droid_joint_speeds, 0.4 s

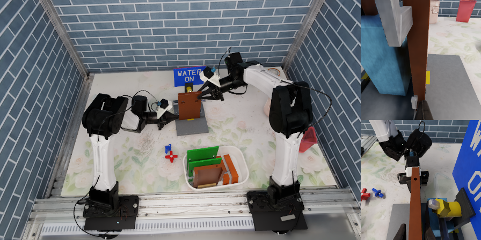R joints 15 119 98 -48 -64 -67, 400 -49 181, -7 90 -42, 100 8 -1, 20. L joints -13 126 53 41 62 29, 387 58 42, 17 -95 -25, -98 -18 0, 0. Camera -179 35 836, 57 0 -82, -3 -100 -2

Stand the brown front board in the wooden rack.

[-0.03, 0.01, 0.01, -0.05, -0.01, -0.06, 0.79, -0.04, 0.01, 0.01, 0.05, -0.04, -0.05, 1.00]
